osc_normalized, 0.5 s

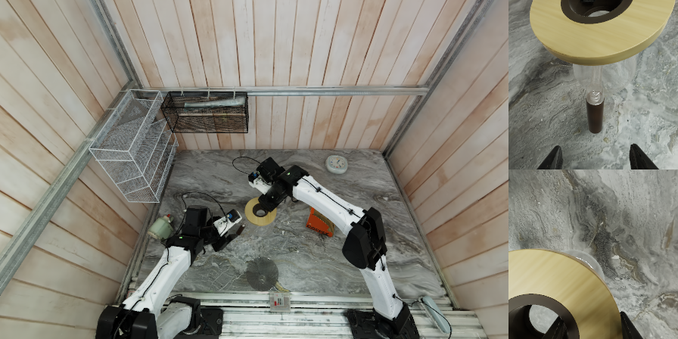R 373 57 137, 20 28 -94, 76 -65 -4, 40. L 272 189 116, 47 -54 -70, -82 -56 -12, 53. Camera -65 73 892, 62 4 -78, 2 -100 -3

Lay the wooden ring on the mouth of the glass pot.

[-0.003, 0.001, -0.120, -0.005, -0.002, 0.002, 0.37, 0.000, 0.000, 0.000, 0.000, 0.000, 0.000, -0.15]
